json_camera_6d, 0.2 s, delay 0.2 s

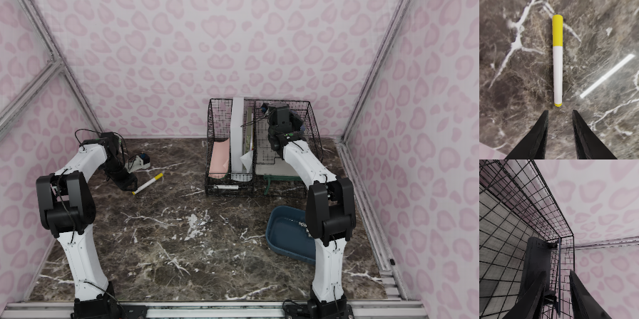R 202 -145 940, 45 -40 80, 48 -65 -60, 30. L -418 103 987, 12 56 82, 72 51 -46, 35. Camera 879, 1 -65 -76
{"right": {"position": [0.202, -0.145, 0.940], "rotation": [-0.754, -0.649, 0.100, 0.476, -0.646, -0.597], "gripper": 0.030}, "left": {"position": [-0.418, 0.103, 0.987], "rotation": [0.679, -0.648, 0.345, 0.724, 0.513, -0.462], "gripper": 0.035}}

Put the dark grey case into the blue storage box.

{"right": {"position": [0.202, -0.145, 0.941], "rotation": [-0.754, -0.649, 0.100, 0.476, -0.646, -0.597], "gripper": 0.030}, "left": {"position": [-0.397, 0.073, 0.994], "rotation": [0.676, -0.702, 0.223, 0.710, 0.540, -0.453], "gripper": 0.036}}
